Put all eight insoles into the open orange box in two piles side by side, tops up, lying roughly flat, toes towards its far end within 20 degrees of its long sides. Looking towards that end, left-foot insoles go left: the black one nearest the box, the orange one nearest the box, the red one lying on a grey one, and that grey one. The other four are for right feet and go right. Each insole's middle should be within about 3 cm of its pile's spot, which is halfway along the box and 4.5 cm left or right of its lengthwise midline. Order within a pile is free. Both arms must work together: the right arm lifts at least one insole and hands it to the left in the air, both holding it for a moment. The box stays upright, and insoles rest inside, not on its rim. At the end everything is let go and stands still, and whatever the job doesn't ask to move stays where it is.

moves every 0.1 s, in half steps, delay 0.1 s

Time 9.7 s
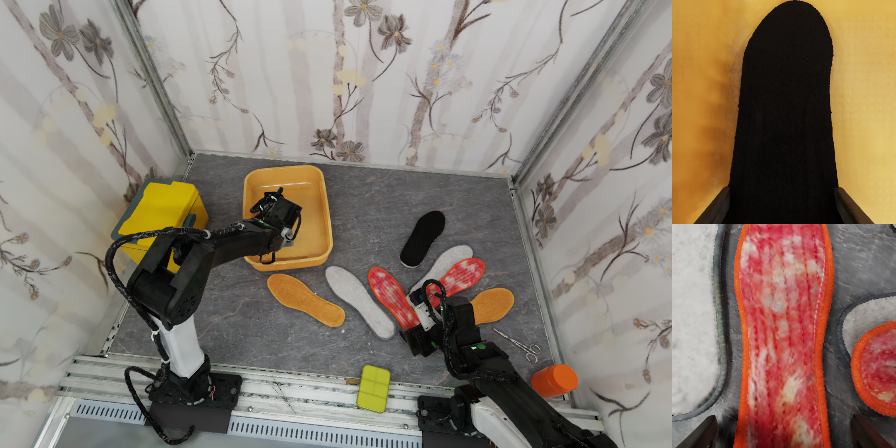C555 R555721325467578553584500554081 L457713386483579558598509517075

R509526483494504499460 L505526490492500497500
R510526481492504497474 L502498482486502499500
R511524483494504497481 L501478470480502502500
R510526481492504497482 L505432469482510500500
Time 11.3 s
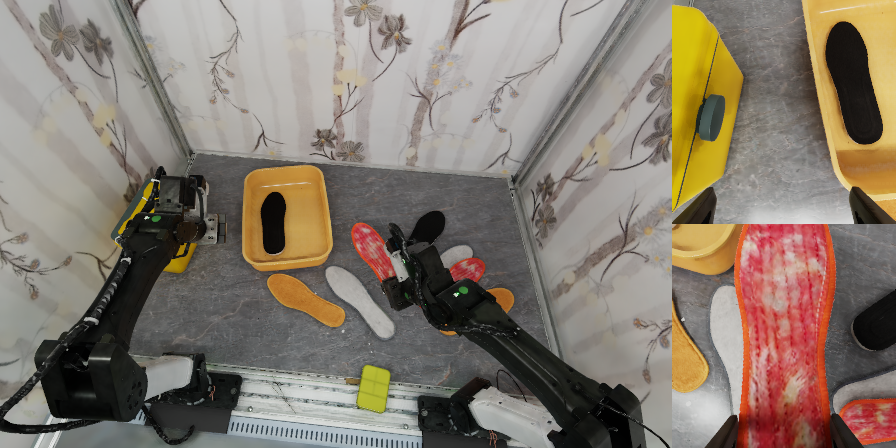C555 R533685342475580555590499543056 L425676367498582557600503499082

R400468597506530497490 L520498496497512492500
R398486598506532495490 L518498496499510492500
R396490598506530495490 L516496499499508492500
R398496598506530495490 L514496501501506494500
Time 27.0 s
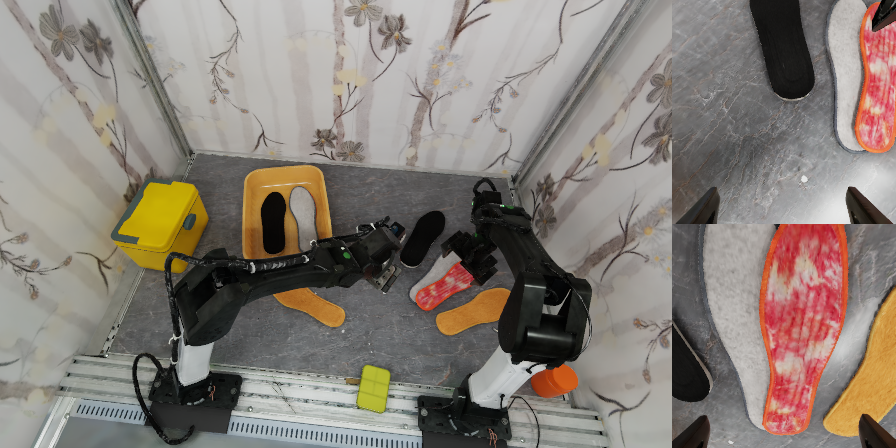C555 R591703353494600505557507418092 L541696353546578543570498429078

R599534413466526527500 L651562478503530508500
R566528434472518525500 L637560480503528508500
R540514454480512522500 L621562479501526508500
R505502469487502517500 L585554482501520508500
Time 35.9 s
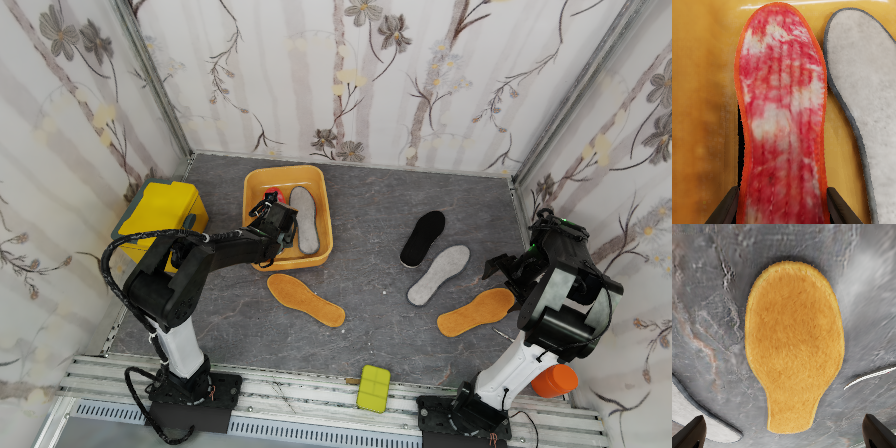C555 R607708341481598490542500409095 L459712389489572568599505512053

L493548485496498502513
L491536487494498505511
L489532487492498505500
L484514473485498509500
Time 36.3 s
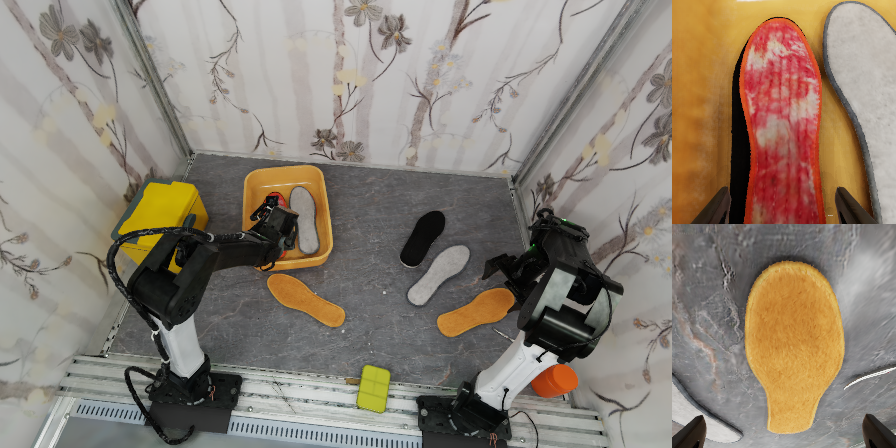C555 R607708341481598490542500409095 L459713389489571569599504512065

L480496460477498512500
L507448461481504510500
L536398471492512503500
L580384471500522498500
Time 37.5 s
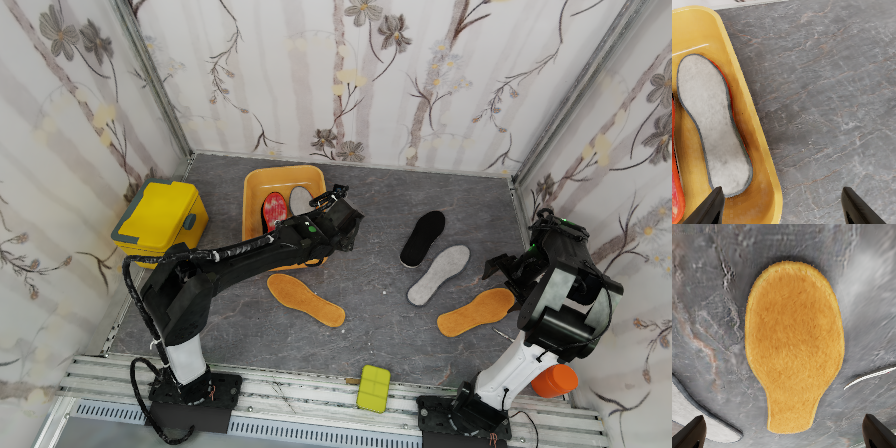C555 R607708341481598490542500409095 L509686374516572567596503473075

L642536449489532507500
L646542449488534505505
L646550447488538505500
L644566447489540507500
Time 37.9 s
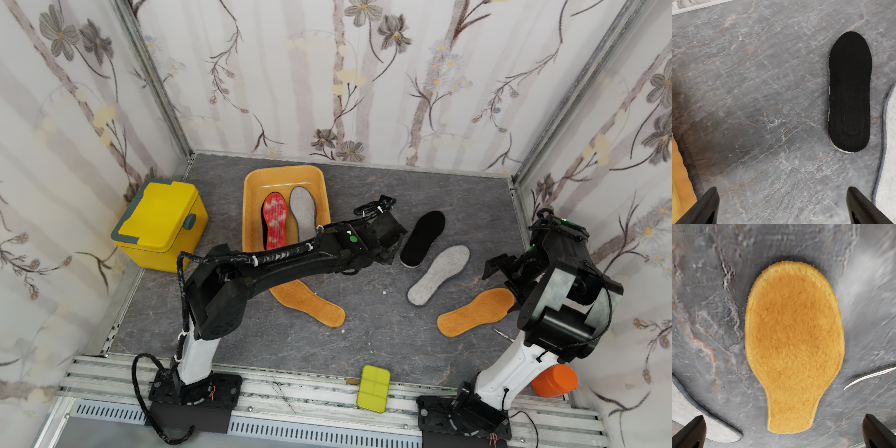C555 R607708341481598490542500409095 L535686366529572563590501457080

L642580447491542509500
L636598450491542511500
L628610450491542511500
L603610461491536511500
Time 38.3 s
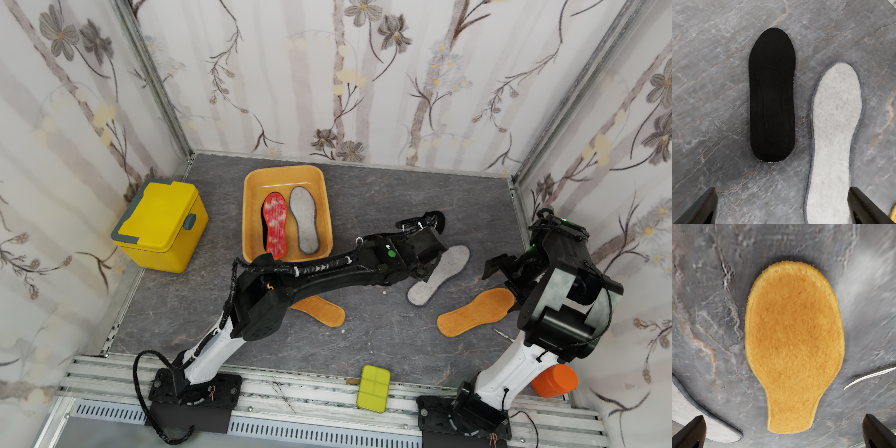C555 R607708341481598490542500409095 L559694359541572555581499441080

L581604469493530511500
L542578480493520511500
L517554488495514509500
L501540492495510509500
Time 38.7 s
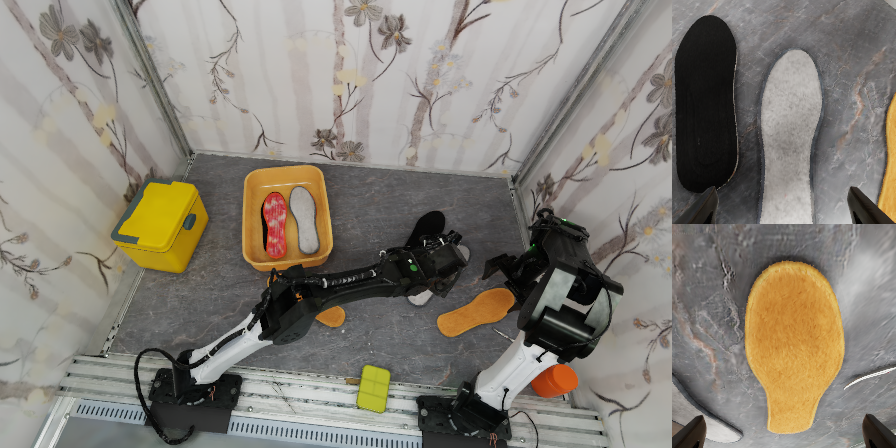C555 R607708341481598490542500409095 L569703356545574550575500433080

L499536494497508506500
L497534494497508506500
L497534494497506506500
L498534496497506506500
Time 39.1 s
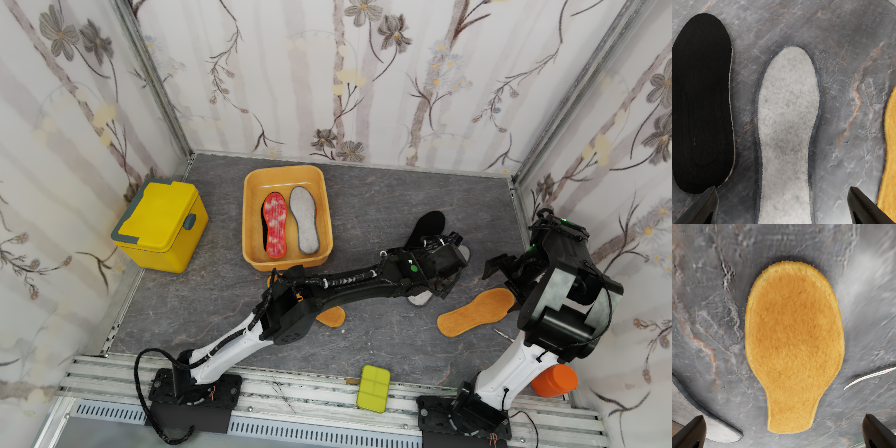C555 R607708341481598490542500409095 L570703355546574549573500432080

L498532496497504506500
L498530498496502504500
L496524498
L498514500
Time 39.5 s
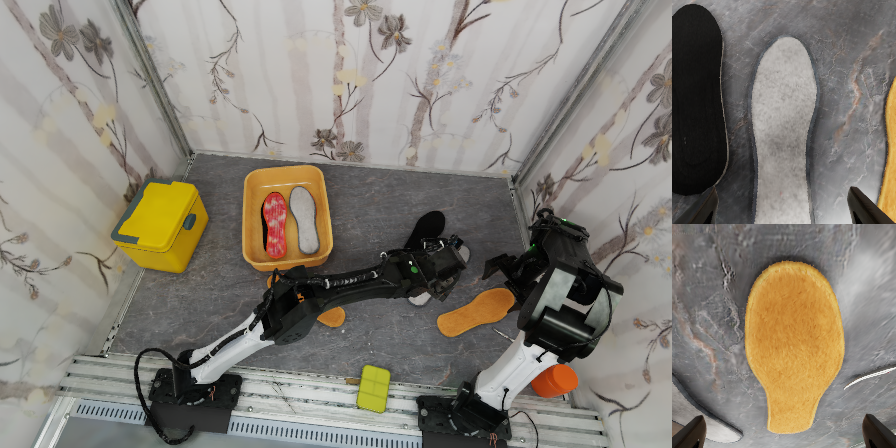C555 R607708341481598490542500409095 L569707354545576547572500430080

hold
L502494502
L502492502
L502492502
L502494502
L502494502
L502492502
L502494502
L502494502
L502494502
L504516498502500496500
L506540495503502492500
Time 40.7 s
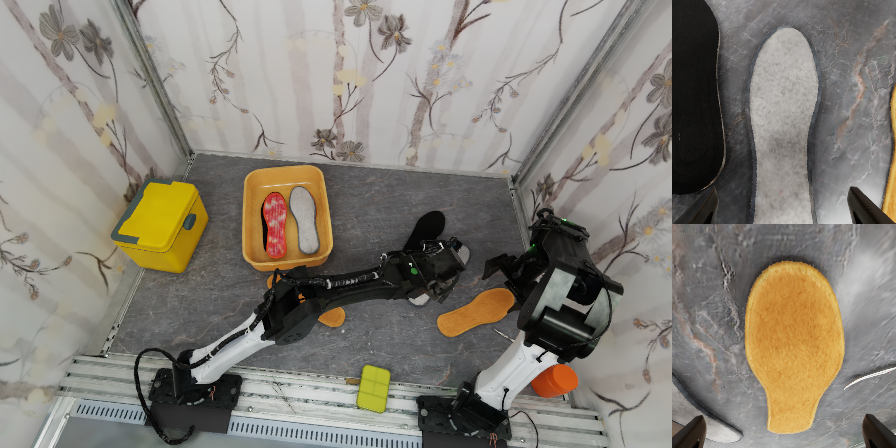C555 R607708341481598490542500409095 L570707355546576547572500430080

L497570492502502498500
L487582493
R510526499504496498500 L500550498
R518554496508494495500 L504536500
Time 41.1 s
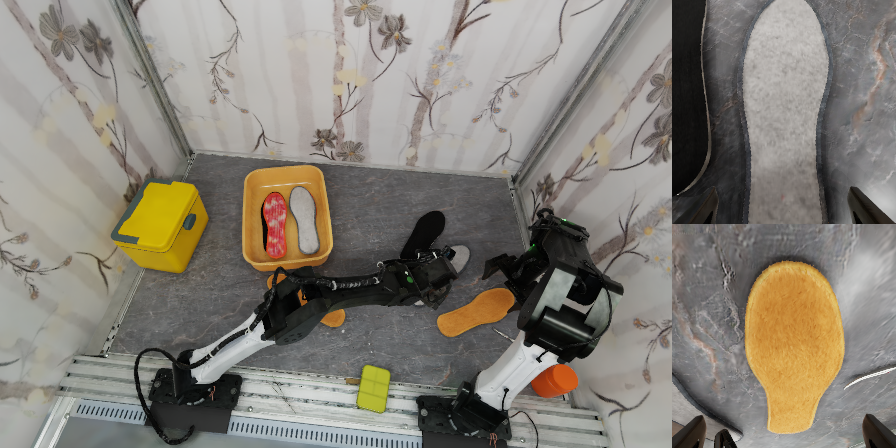C555 R608708341481598491542500409095 L568718354546576546571500430080

R513574489504494498500 L500536496
R505580486500494500500 L491542491
R504564496500494500500 L478556484
R502558500 L474558478499500506500
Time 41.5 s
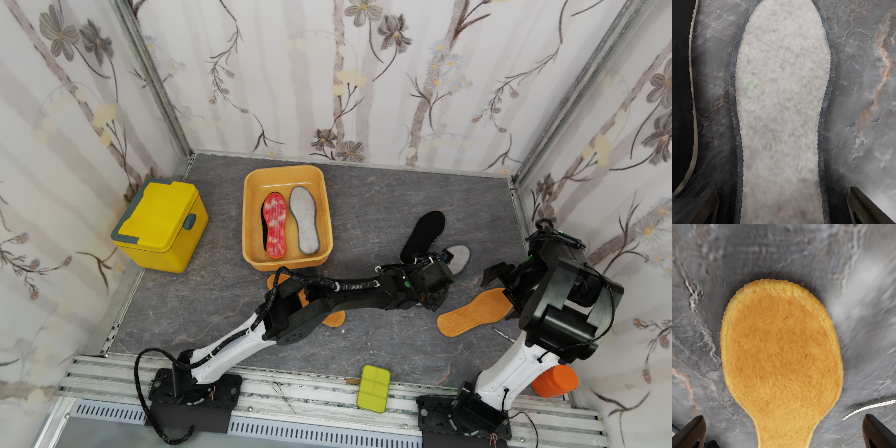C555 R609717339481598493543501410095 L570721354549572549572499430080

R502552498 L468560477495500512460
R502548496 L466560477489502515460
R499546494494496503500 L468560475486504517477
R499546490492498503500 L469558473486504517485
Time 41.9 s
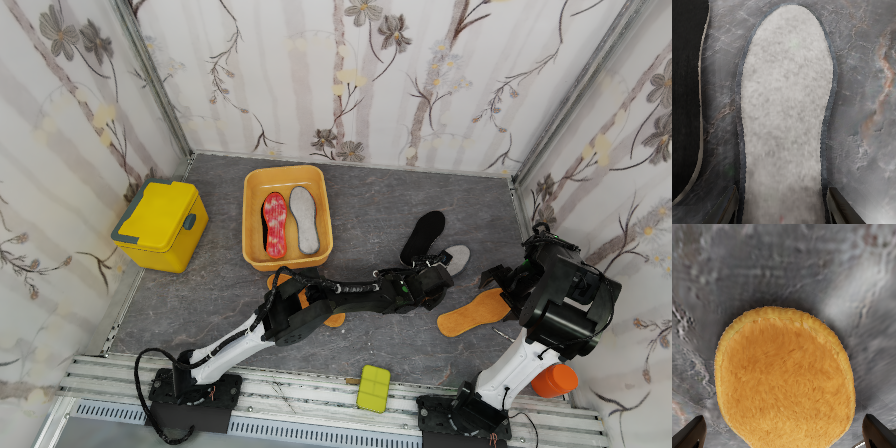C555 R609721340482598494544502410095 L570720355550569553573500431055

R497540488492498503494 L467560471486504517485
R497536486492498503494 L467560471486504517485
R497536486492498503483 L470534481484502522490
R497534490494498503486 L473510492482500526490
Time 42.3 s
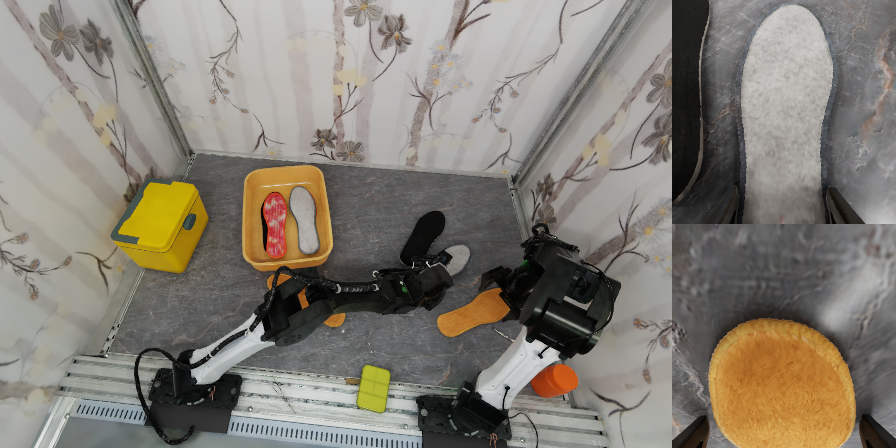C555 R610721339483598492544501410086 L570720355550569553573500431055

R495534492494498505485 L452462498484494524490
R493536495494498505490 L426426505488490521490
R493534495494498505482 L401392511491482515490
R493534495494498505482 L384352525495476510490
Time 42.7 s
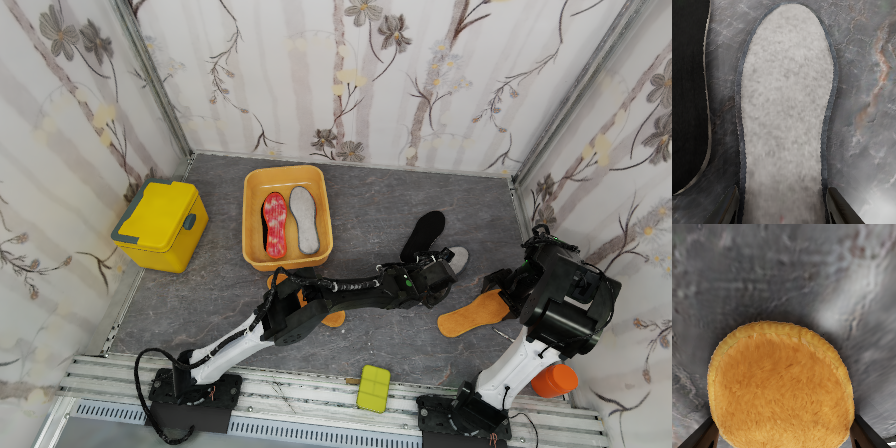C555 R610721338483598492544500410079 L564715353542577548573502432055

R482504484491502507483 L377334543502470498490
R473474470485506509490 L376328551509466491490
R451440486488506505490 L358358555511462491490
R430408502492508501490 L349386558511460493490
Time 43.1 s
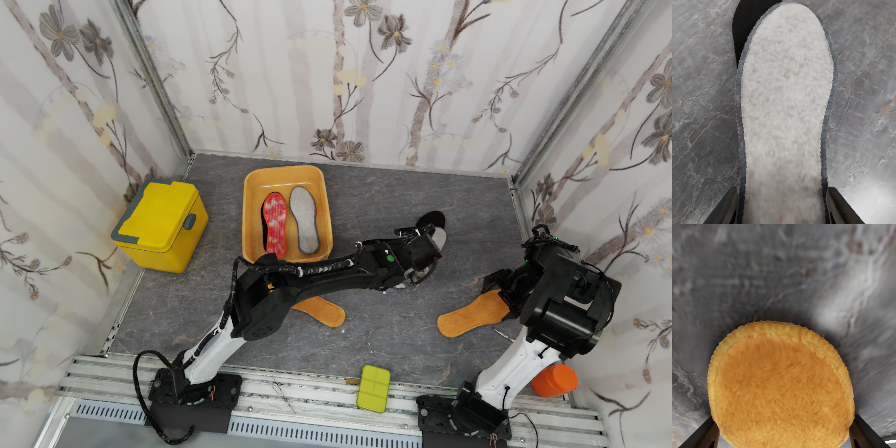C555 R609720337481598488543497410079 L547694359536577552582501442055

R400396529501502494490 L332422557510458497490
R379400539505500490490 L327442560510458499490
R364422532501502492490 L327452558512458499490
R362436527495504492490 L330454557514458497490
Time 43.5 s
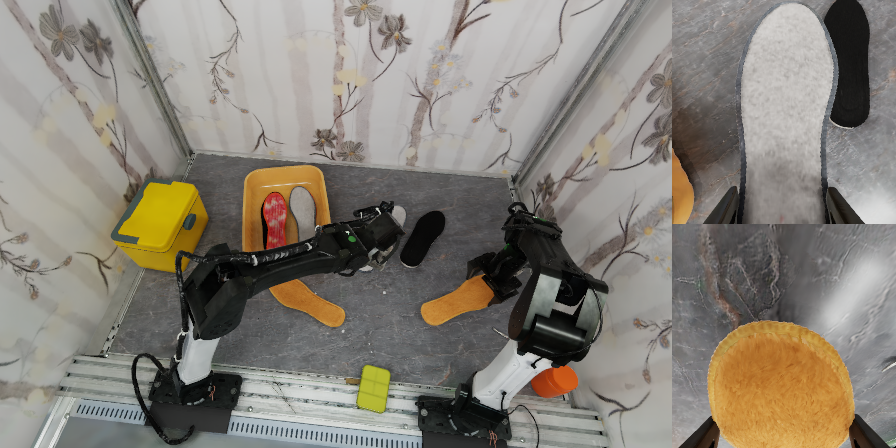C555 R591706345487599492548499412079 L520690367523579557591504459055

R366442528497504490490 L335454559518458494490
R368442530499504490490 L337454563519458492490
R373448534499502490490 L339460565521456492490
R380456533499500488490 L339466565521454492490
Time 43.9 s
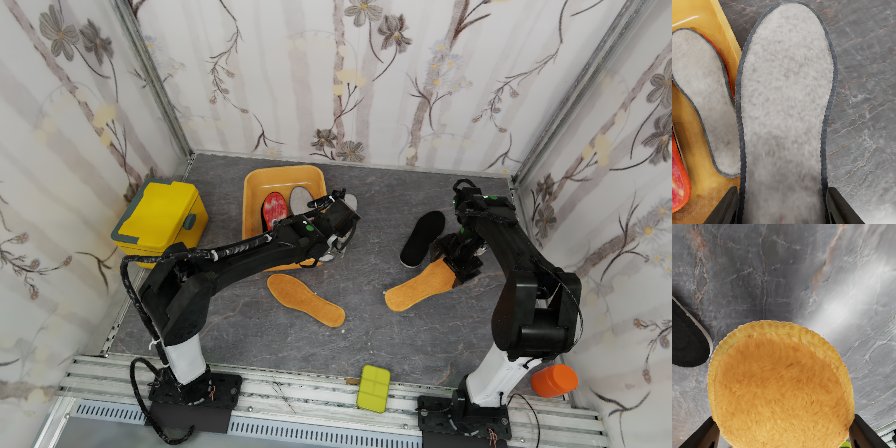C555 R566696352489599495553502416079 L493690374510578562597505478055

R404472531497500490490 L341480561522454494490
R424480523497500490490 L340490557520454496490
R465490509495504490490 L356498547518458498490
R490498501495506490490 L371500540514462501490
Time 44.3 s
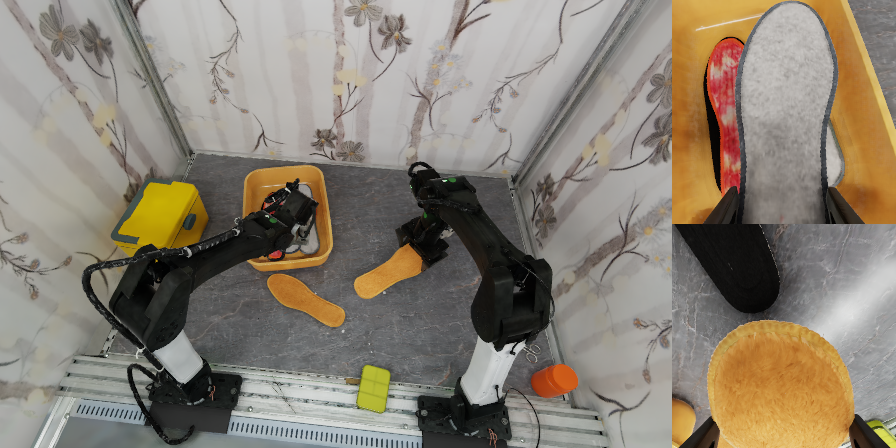C555 R550691358491600497557503418079 L467695382494577563600506501055

R507504493495506492490 L420486527516474501490
R509504493495504492490 L459472518516484501490
R510504495495504494490 L485464513518492498490
R508504495495502494490 L493464509516494499490
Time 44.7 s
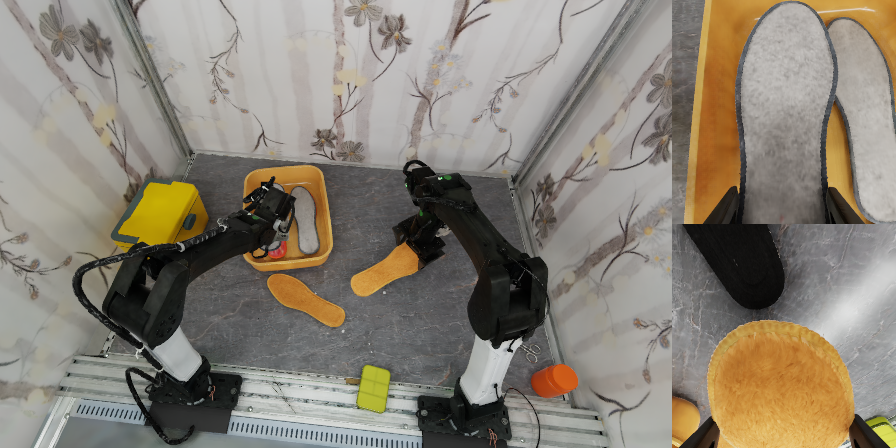C555 R550691358492600496556501417079 L458697384488577562599507511055

R506504497497502494490 L491466509514494499490
R504504500 L491466507514494501490
L492470505512494499490
L494478505510496499490
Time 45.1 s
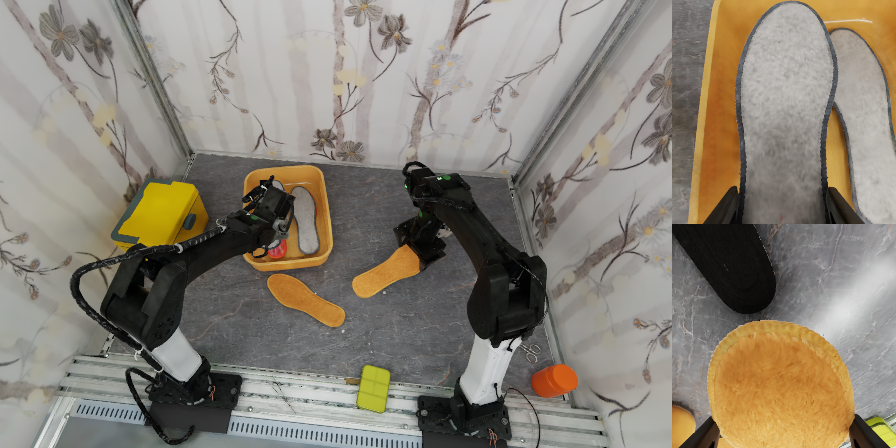C555 R551692357495600495555499416079 L457694385487574566599506513055

L496490502
hold
hold
hold
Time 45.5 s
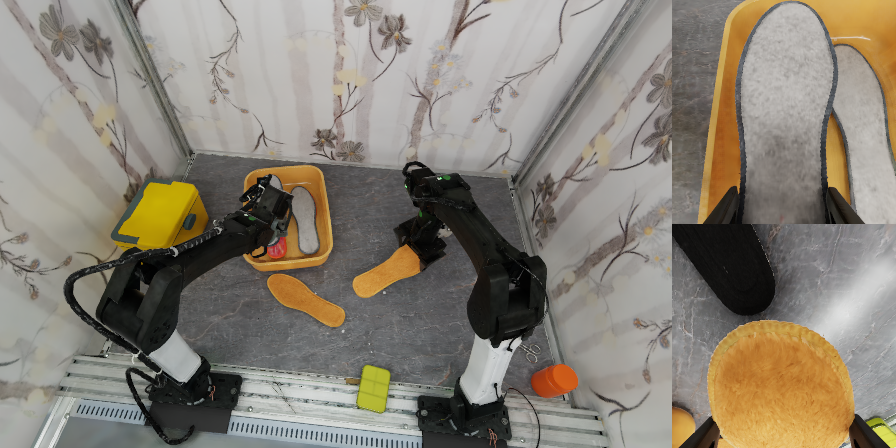C555 R552692357495600495555499416079 L457692386486573567599506514055

hold
L508520519504500498490
L514536539510498495490
L512570543508498495490
L506602540500498500490
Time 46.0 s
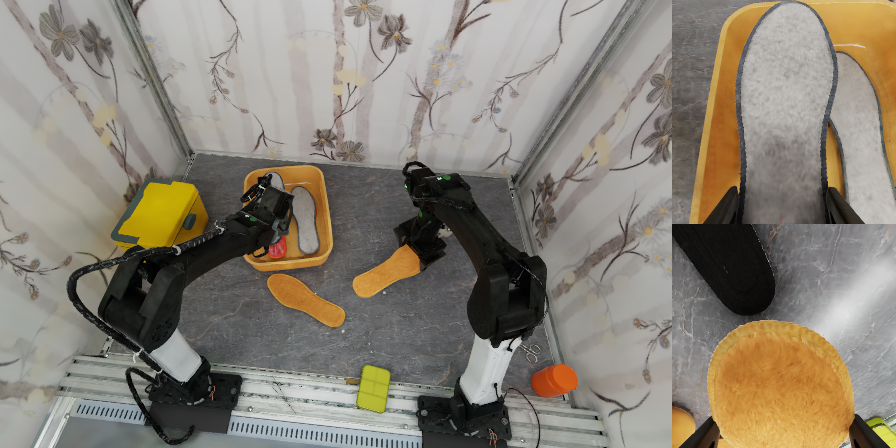C555 R552692357495600495555499416078 L458695389488570570599503514055

L500606522
L497594514496498502490
L495570507
L494556505498498500490
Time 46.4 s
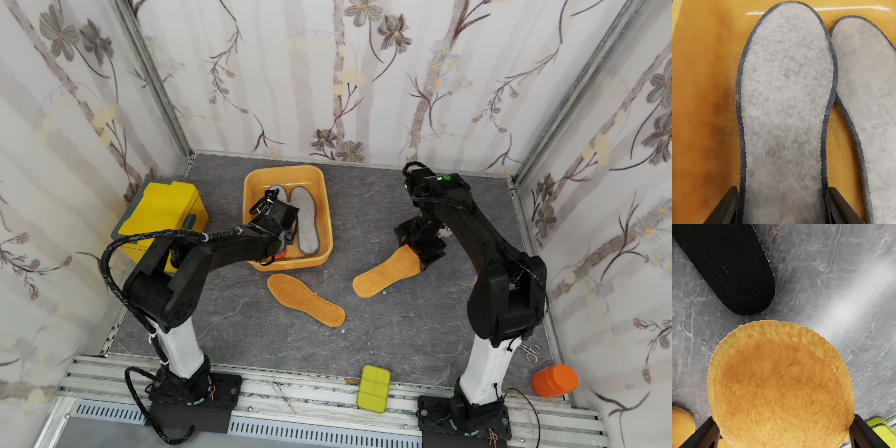C555 R552692357495600495555499416078 L459711390487572568599505514055

L494542501498498500518
L496534498496498502518
L494526501496498502513
L494522499494498503500
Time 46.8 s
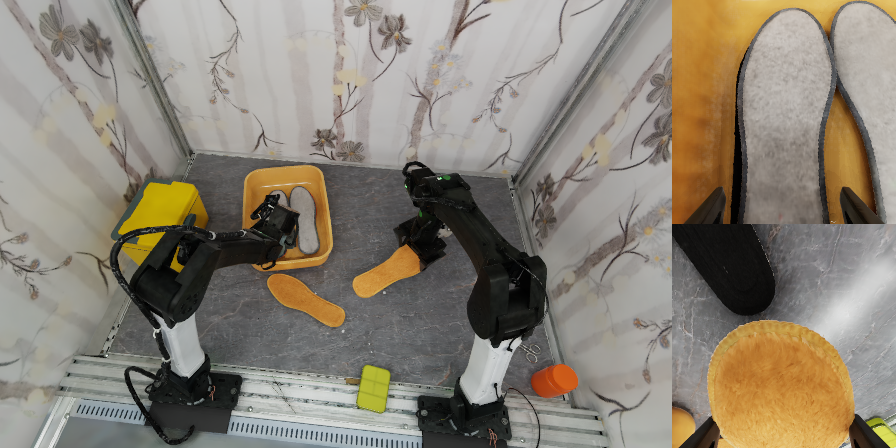C555 R552692357495600495555499416078 L459713390487572568599505514071

L493502485487502507500
L493482472479504510500
L523436466483518508500
L559386469492532501500
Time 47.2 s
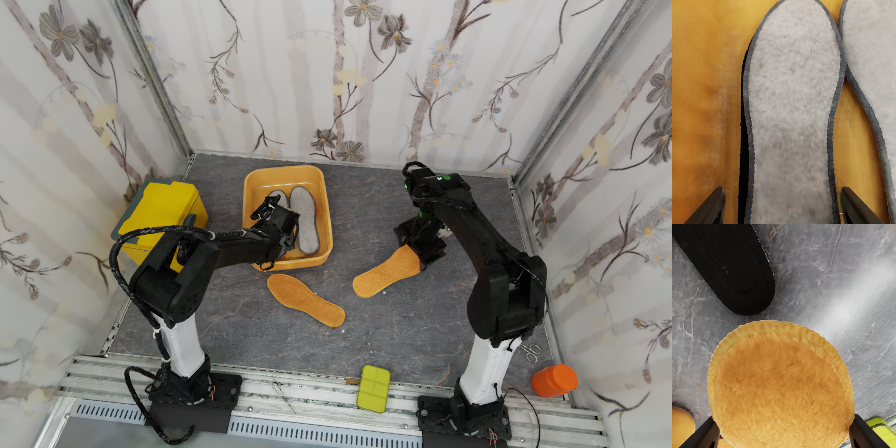C555 R551692357495600495555499416078 L457712387484575564599509514071

L600378447496552496500
L626400424494568497500
L631444398486576501500
L633470390482580504500
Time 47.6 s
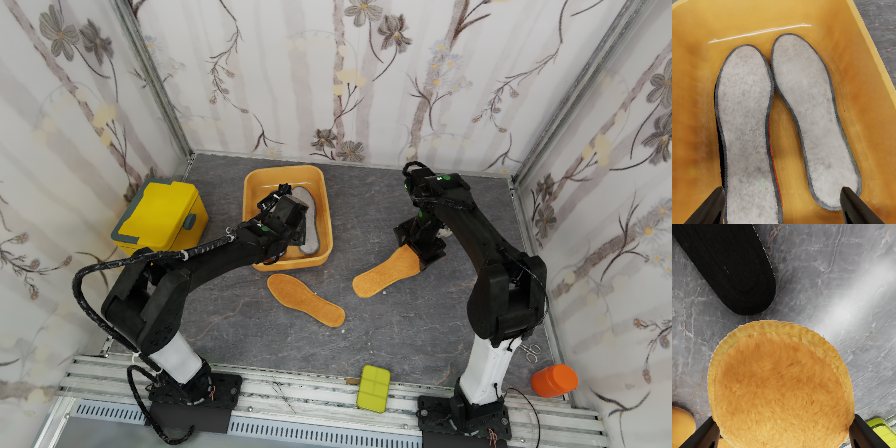C555 R551692357495600495555499416078 L475692379505572569599505487071

L632480386482582506507
L634478383484584503507
L636474383488586501507
L636468385490586499500
